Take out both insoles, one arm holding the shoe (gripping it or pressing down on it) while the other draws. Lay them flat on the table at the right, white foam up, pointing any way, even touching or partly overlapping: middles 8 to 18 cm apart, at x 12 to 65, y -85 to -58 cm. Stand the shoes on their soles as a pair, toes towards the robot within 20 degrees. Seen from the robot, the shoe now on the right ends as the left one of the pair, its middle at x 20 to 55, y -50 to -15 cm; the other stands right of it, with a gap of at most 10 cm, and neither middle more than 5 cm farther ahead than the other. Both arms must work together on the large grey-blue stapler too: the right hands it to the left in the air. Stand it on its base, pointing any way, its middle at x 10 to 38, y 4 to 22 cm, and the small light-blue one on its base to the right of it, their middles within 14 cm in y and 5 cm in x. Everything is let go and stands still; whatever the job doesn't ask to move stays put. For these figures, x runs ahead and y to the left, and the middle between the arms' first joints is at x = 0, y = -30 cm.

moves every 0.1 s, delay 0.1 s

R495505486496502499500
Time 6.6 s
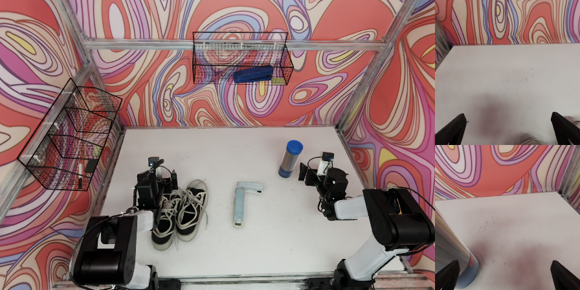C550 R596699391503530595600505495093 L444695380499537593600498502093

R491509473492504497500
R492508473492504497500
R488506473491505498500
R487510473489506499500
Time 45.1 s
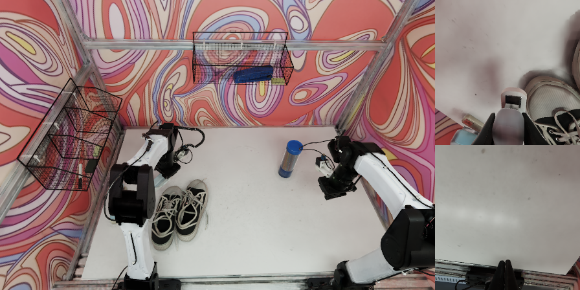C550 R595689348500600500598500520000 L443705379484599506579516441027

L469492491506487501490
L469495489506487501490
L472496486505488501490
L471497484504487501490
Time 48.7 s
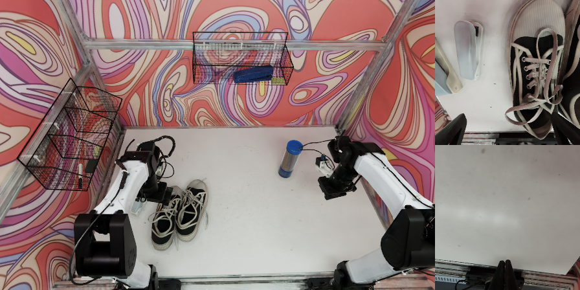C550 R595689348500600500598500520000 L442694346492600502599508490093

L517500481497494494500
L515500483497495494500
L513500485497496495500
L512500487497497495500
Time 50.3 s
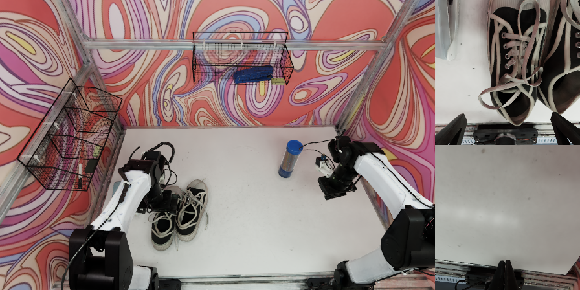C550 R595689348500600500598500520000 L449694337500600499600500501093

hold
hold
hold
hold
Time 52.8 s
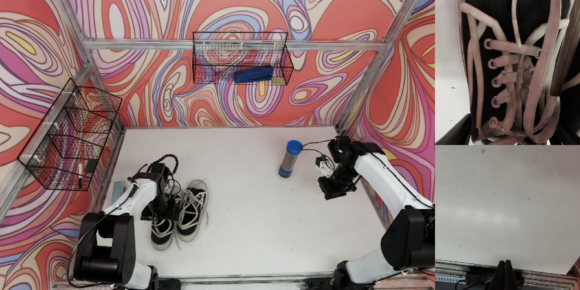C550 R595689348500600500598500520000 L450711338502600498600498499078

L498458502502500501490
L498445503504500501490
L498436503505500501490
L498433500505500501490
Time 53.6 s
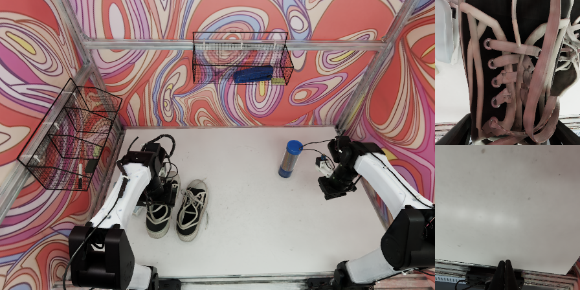C550 R595689348500600500598500520000 L450686340502600500600498499078

L498482493
L498485496503500501490
L498485499505499501490
L498485501506499501490
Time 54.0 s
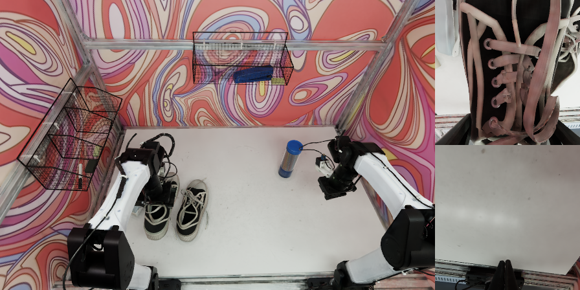C550 R595689348500600500598500520000 L450685338502600497600498499078

L499486501505499501490
L499489502504499500490
L499495502
hold
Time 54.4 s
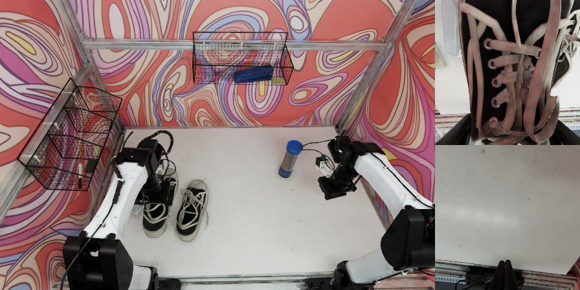C550 R595689348500600500598500520000 L450681338501600502600499499078

hold
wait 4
L500501500500513501490
L501501500500525501490
L500501500500541502490
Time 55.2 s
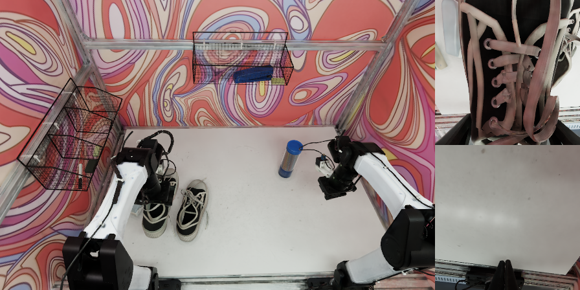C550 R595689348500600500598500520000 L450681338501600502600499495078

L500501500500552502490
L500501499500563502490
L500501499500570503490
L500501499500574503490
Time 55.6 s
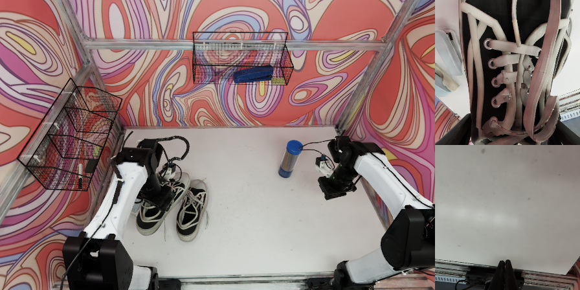C550 R595689348500600500598500520000 L450681338501600501583500444078

L500501499500576503490
L501501499499574502490
L502502499499572502490
L502501499499565501490
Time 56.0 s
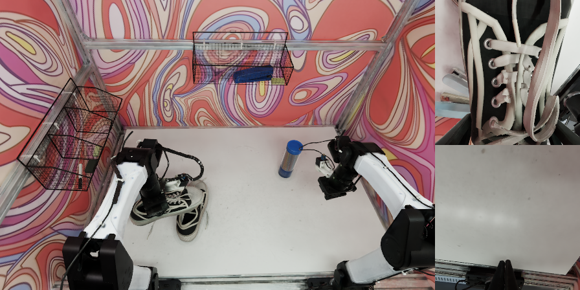C550 R595689348500600500598500520000 L449681338499600501537502407078

L502501500500558501490
L516500506499545499490
L530499512498535497490
L536499514498526496490
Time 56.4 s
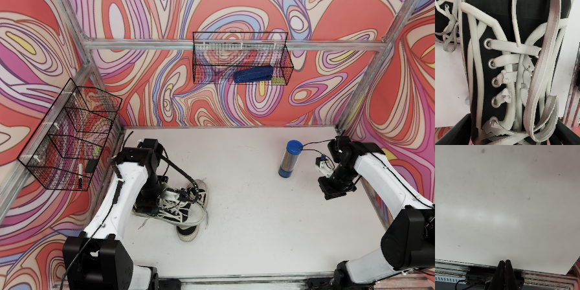C550 R595689348500600500598500520000 L451680339498600502482502402078

L541501513496520496490
L544503509495517495490
L548502509495517495490
L539503504494513495490
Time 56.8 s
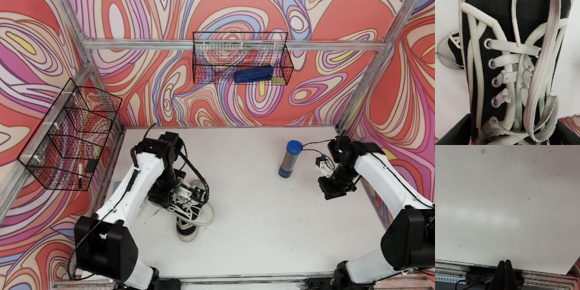C550 R595689348500600500598500520000 L464680345499600502463502407078

L539504502494512495490
L541505500494512495490
L547506501494514496490
L540506498493512496490
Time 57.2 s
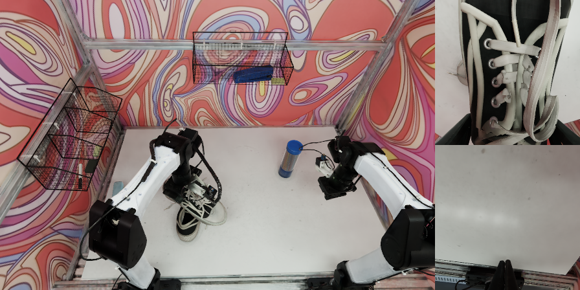C550 R595689348500600500598500520000 L475680348500600502451501413078

L539507498493512496490
L540508497494512497490
L546509497494514497490
L539509495494512497490
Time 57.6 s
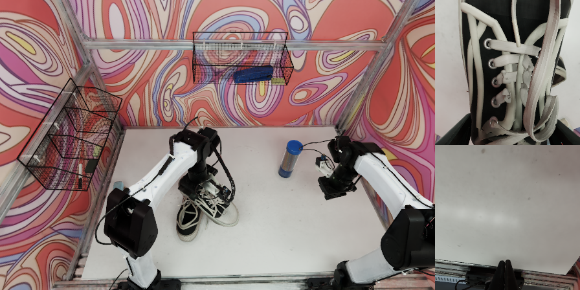C550 R595689348500600500598500520000 L488682351501600501441501419078

L538510494494512497490
L539511494495513498490
L545512496495515498490
L538512494495513498490
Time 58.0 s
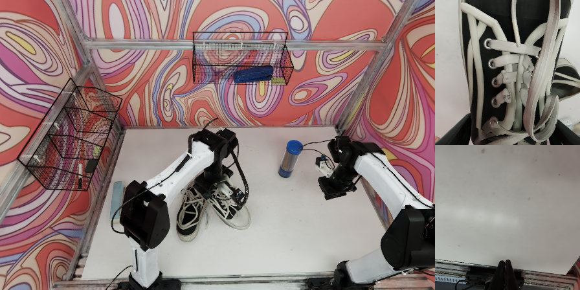C550 R595689348500600500598500520000 L498683351502600500433501426078

L537514493495514499490
L537515492496514499490
L543516494496515499490
L536516492496513499490
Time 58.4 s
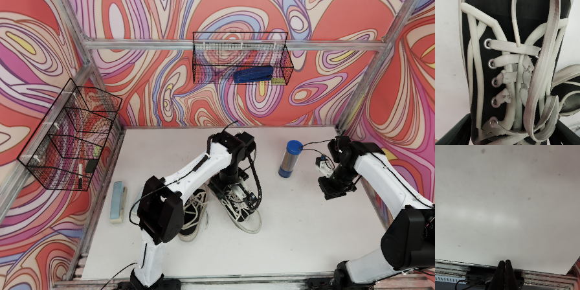C550 R595689348500600500598500520000 L510686352502600500424501435078

L536518492497514499490
L535519491497514499490
L541520493498516499490
L534518493498513499490
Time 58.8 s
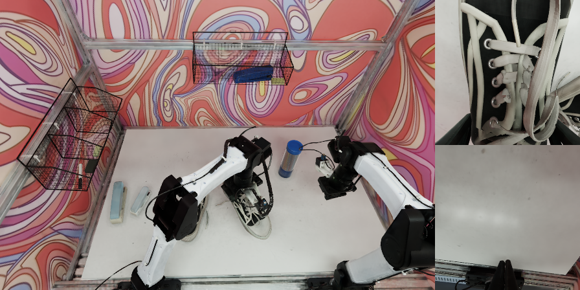C550 R595689348500600500598500520000 L523691351502600501416502446078

L534521491499514500490
L533521491499514500490
L534521492500514500490
L536524491500515500490
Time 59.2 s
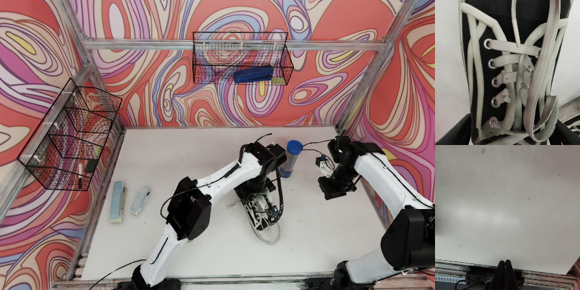C550 R595689348500600500598500520000 L534696350503600503410504457078

L535526489500515501490
L531526490500514501490
L527526490499513501490
L516527492497510503490
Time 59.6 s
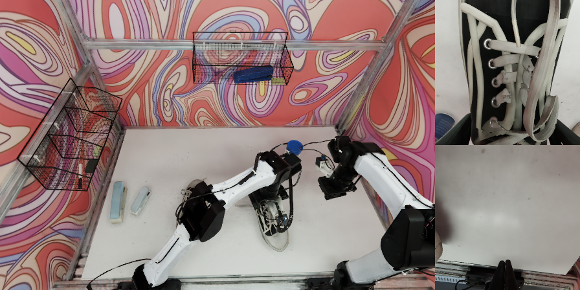C550 R595689348500600500598500520000 L543701348503600504406504467078

L509528495496507504490
L503528496495504505490
L499528495495503506490
L498521494495503505490
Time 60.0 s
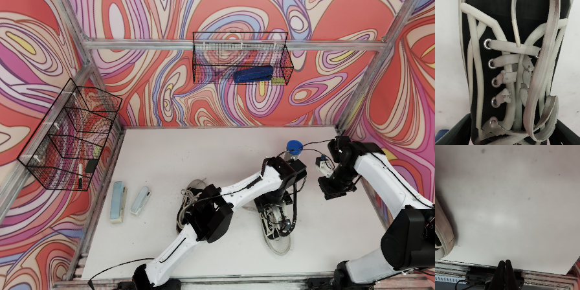C550 R595689348500600500598500520000 L547708347501600503404502472078

L497514494496503504490
L497509493496503503490
L496510493496503503490
L496510493496503503517
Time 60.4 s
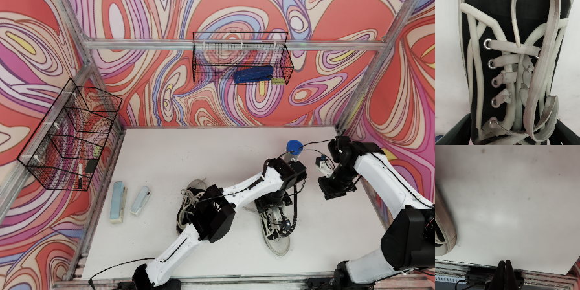C550 R595689348500600500598500520000 L547710348500600503404501472078

L496510493496503503517
L497510493496502503515
L497510493496501503500
L498509494496501503500
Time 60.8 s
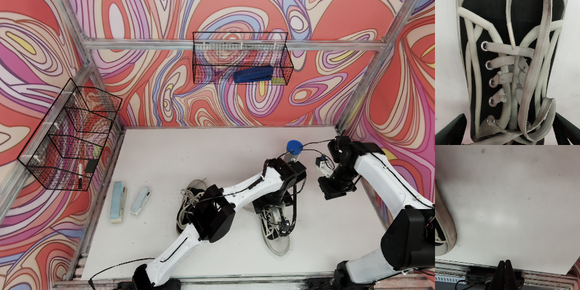C550 R595689348500600500598500520000 L547710347499600502404500474093

L498507495497501502500
L500489497500500498500
L501470498503500493500
L500467499504500493500
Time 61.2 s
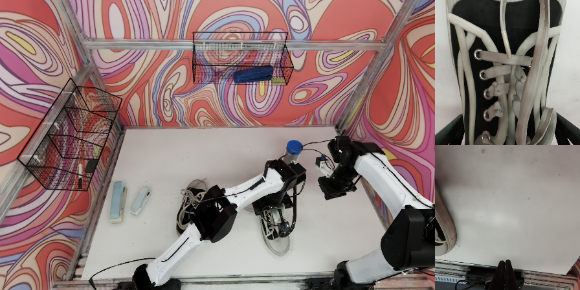C550 R595689348500600500598500520000 L546712346497600499403497475093

L502456499507498489500
L504449498509496487500
L506457495511493486500
L510466495512490486500
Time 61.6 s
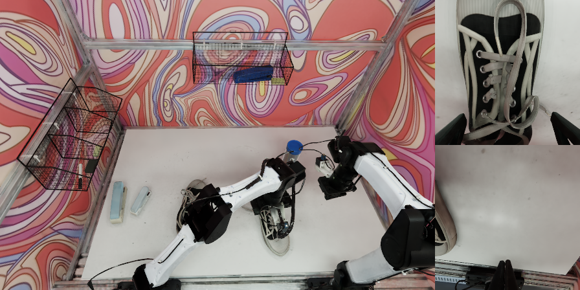C550 R595689348500600500598500520000 L545704343503600503403504474093

L511477494513486486500
L513482497515483486500
R485500499497500500500 L512482498516481485460
R470499498495500501500 L514478499518480483460
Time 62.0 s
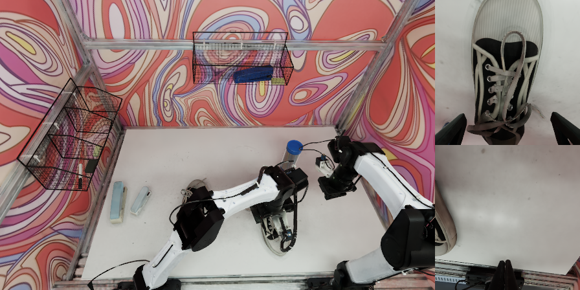C550 R594689348500600500598500520000 L546703337508599510407511466075

R468499498495501501500 L514476503516482483460
R465499498495503501500 L515474505516481483460
R463499498495505501500 L514475506516481483460
R457499499494505501500 L511477503516480484475
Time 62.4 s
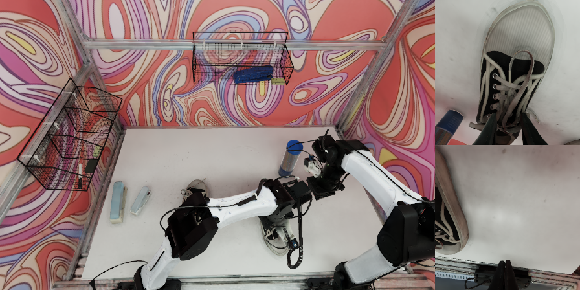C550 R583690348501600495597500523000 L548703333514596523413523457008

R468499498495505501500 L509478504513484486493
R470501501495506500500 L510480506512486486500
R468503503496506500500 L509484508511486485500
R460505507496505499500 L507488506511486486500
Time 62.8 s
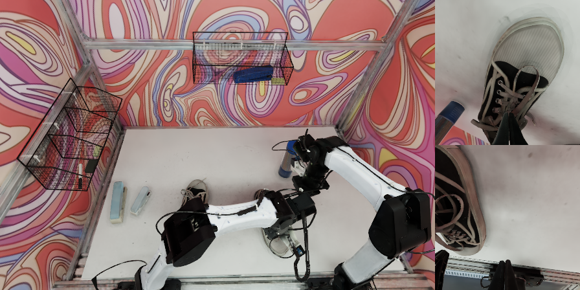C550 R572690349502600492598500521000 L549704330516594531418530451000

R468505504497504500500 L507486508510488487500
R469505506498505500500 L510489508509491487500
R468506508499505500500 L510493510508492488500
R461509513499505500500 L507499511507493489500
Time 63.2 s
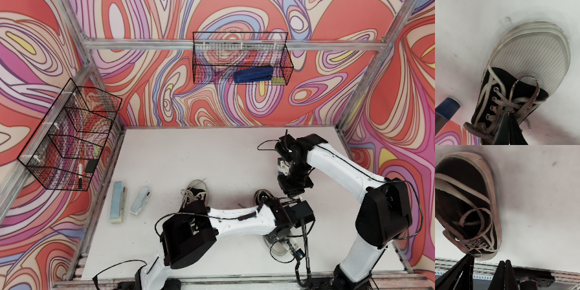C550 R561692352502599490598500520000 L549708329517592535422534448000

R468509508499503500500 L508495510507494490500
R468510508499504500500 L507498509506495491500
R467509508500504500500 L507501509506495492500
R465509509500503500500 L505505508505495493500
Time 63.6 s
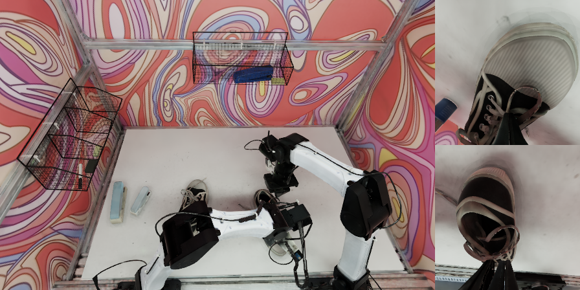C550 R551695354503599489598499519000 L549710329518591537423536447000

R476508504 L500512506502495496500
R489505502499503500500 L497518503500496498500
R497500502500503501500 L495522500498497500500
R499499502 L494524499498497501500
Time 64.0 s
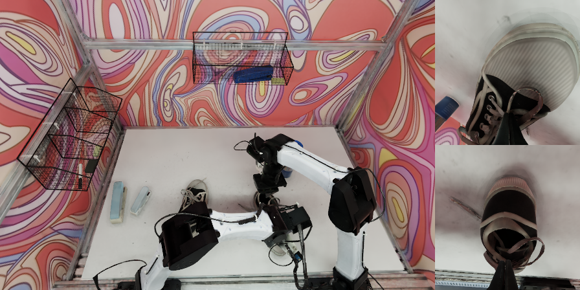C550 R544698355504599489598498519000 L549711329519590539424539448000

R499499502 L492527498497497502500
R499499502 L490530497496497503500
R499499502 L488532496495497504500
R499499502 L487534495495497505500
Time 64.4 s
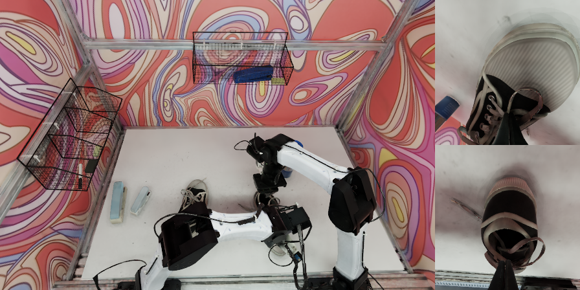C550 R544698355503599489598498518000 L549711329519590539424539448000

L485536494494497506500
L483539493493498507500
L483540492493498508500
L483540492493498508500
L483540492493498508500
L483540492493498508500
L483540492493498508500
L483540492493498508500
L483540492493498508500
L483540492493498508500
L483540492493498508500
R499504509 L483540492493498508500
R498507518 L483540492493498508500
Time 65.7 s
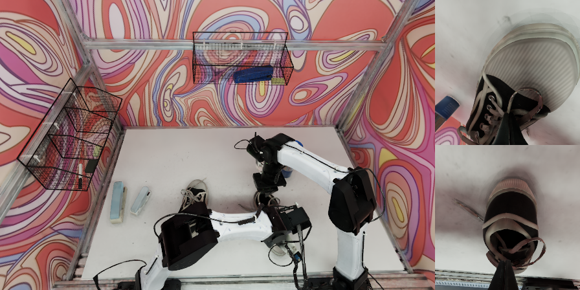C550 R543698355503599490599499517000 L549711329520590539424539448000

R499506516 L483540492493498508500
R501504507 L483540492493498508500
R502511497 L482540492493498508500
R501520495 L483540492493498508500
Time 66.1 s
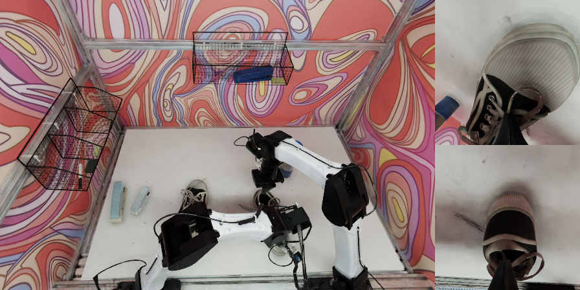C550 R543700360502599490599499515000 L549711329520590539424539448000

R502530494 L483540492493498508500
R502532494 L483540492493498508500
R503530492 L483540492493498508500
R506529490 L483540492493498508500
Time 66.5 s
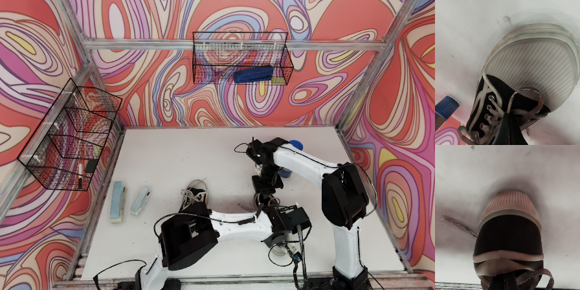C550 R544708357503599485599500515000 L549711329520590539424539448000

R506529496504499500500 L483540492493498508500
R504525505507499500500 L482539492493497508500
R502522513508499501500 L482539493493497508500
R502527515507499500500 L483539493493498508500
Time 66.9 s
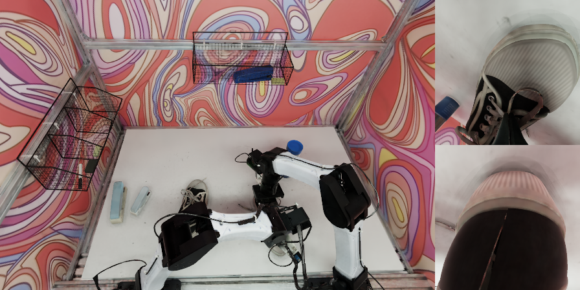C550 R545714352502598482599500516000 L549711329520590539424539448000

R502527514506499499537 L483539493493497508500
R502526514506499499537 L483539493493497508500
R503527513505499499525 L482538492493497508500
R503520506502498498500 L482540493493497508500
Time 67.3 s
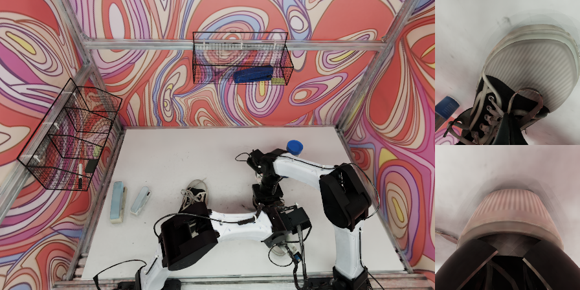C550 R545717354501599486599501516036 L549711329520590539424539448000

R503513505503499498500 L483539493493497508500
R504510504503500498500 L483539493493497508500
R504511506 L483539493493497508500
R503514509 L482539493493497508500
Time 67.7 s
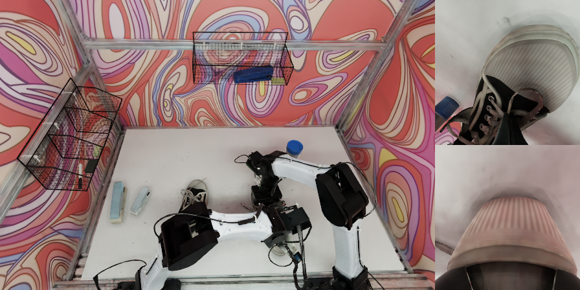C550 R544720355501599487599501517037 L549711329520590539424539448000

R503514509 L483539493493497508500
R503513509 L482539493493497508500
R503513509502500498463 L482539493493497508500
R503513509502500498463 L483539493493497508500
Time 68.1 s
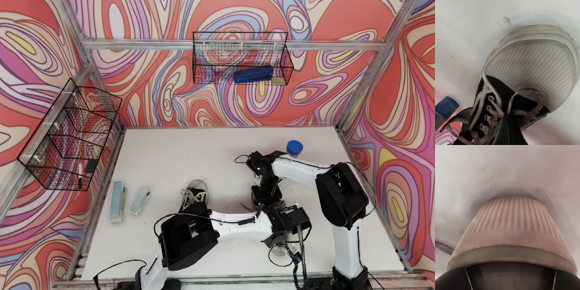C550 R547720355505599487599498517016 L549711329520590539424539448000

R497513508501500501484 L483539493493497508500
R495513507 L482539493493497508500
R495513507 L483539493493497508500
R495513507 L482539493493497508500
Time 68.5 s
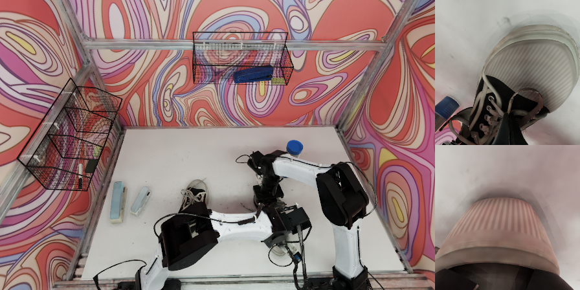C550 R547720355504599487599499517005 L549711329520590539424539448000

R495513507 L483539493493498508500
R495513507 L482539493493497508500
R495505507504500501496 L482539493493497508500
R495497507506500502496 L482539493493497508500
R495487507509500502496 L482539493493498508500
R495476508512500502496 L482539493493497508500
R496466508514500503496 L482539493493497508500
R496456508515501503496 L483539493493498508500
R496450508516501504496 L482539493493497508500
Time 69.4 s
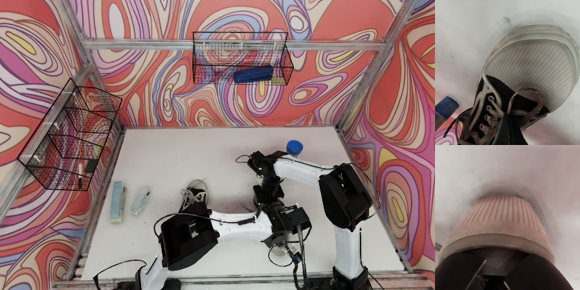C550 R547716356504600493598498518005 L549711329520590539424539448000

R496448509516501504496 L482540493493497508500
R497447511513501503496 L482539493493497508500
R497447512511501502496 L482540493493498508500
R497446513509501502496 L482540493493498508500
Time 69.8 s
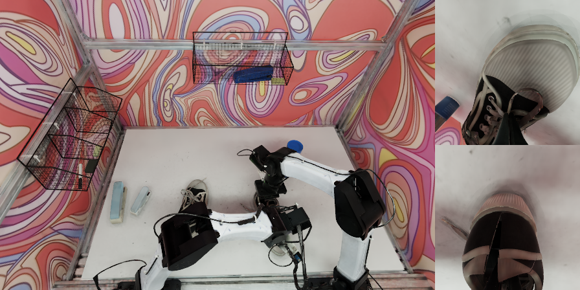C550 R546707357501600501598499517005 L549711329520590539424539448000

R499446512509501502496 L483540493493498508500
R498455511509501502496 L482540493493498508500
R497464511509500502496 L482540493493497508500
R497471511510500503496 L482540493493497508500
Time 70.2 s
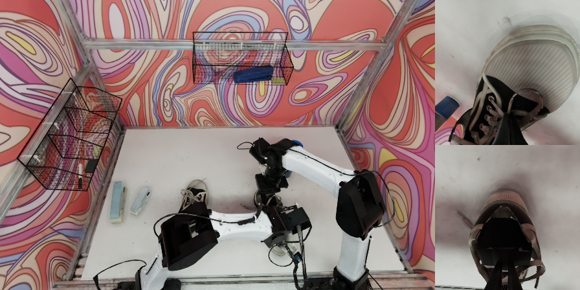C550 R546700358503600500599497517005 L550711329520590539424539448000

R496474511509500503496 L482540493493498508500
R497477506507499503496 L482540492493498508500
R497478501505499503496 L482540493493497508500
R499482499503499503496 L482539493493497508500
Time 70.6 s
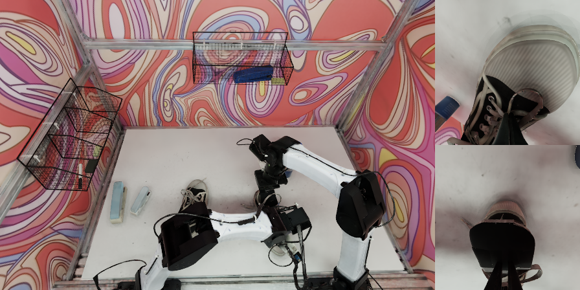C550 R545697361502600507599497516005 L550711329520590539424539448000

R500487498 L482539493493498508500
R500494497 L482539493493498508500
R500500496 L482540493493497508500
R500502496 L482539493493497508500
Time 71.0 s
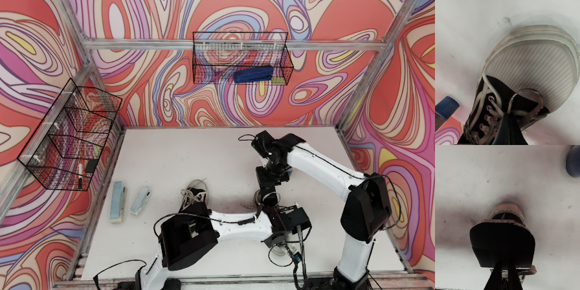C550 R545692362499599511599499516006 L550711329520590539424539448000

R501502497 L482539493493498508500
R501502497 L482539493493498508500
R501502497 L482539493493497508500
R501502497 L482540493493498508500
R501502497 L482539493493498508500
R501502498 L482539493493498508500
R500502498 L482539493493498508500
